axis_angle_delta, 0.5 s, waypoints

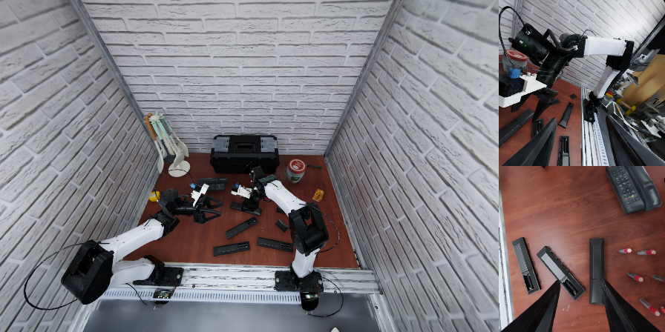R 308 -62 119, 1 52 -85, 97 -21 -12, 59. L 208 34 263, 0 -100 -1, -86 0 51, 70. Camera -112 -102 932, 63 2 -77, 3 -100 -1

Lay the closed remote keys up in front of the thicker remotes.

right position: 2.6 -3.1 -5.6; rotation: -0.98 -0.03 0.19 27.4; gripper: 6.0
left position: 0.0 0.0 0.0; gripper: 7.0
